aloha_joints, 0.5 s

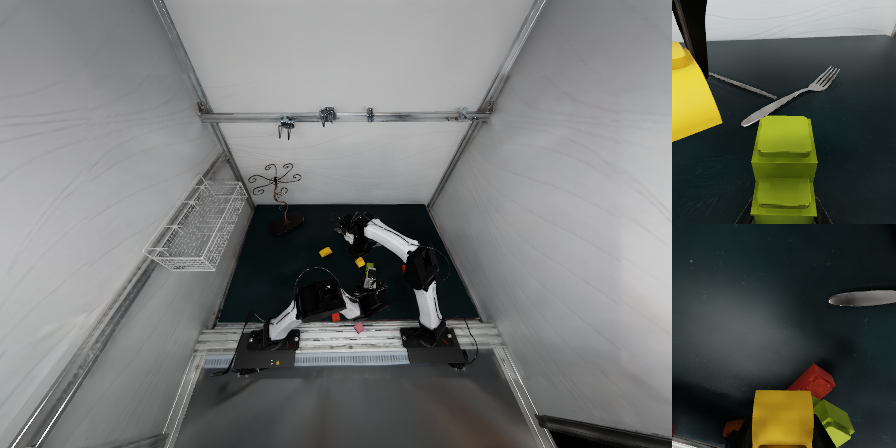R joints 39 121 110 -80 -1 13, 312 -46 115, -2 0 -100, 45 -90 -1, 31. L joints -77 127 60 34 -62 -30, 252 -101 44, 95 -17 -26, -17 -99 0, 31. Camera -133 65 886, 64 -1 -77, -2 -100 0
[-1.339, 2.215, 1.039, 0.597, -1.090, -0.531, 0.33, 0.684, 2.119, 1.926, -1.399, -0.009, 0.229, 0.33]

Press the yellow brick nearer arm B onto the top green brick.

[-1.339, 2.215, 1.039, 0.597, -1.090, -0.531, 0.00, 0.533, 1.958, 1.792, -1.368, -0.011, 0.549, 0.00]
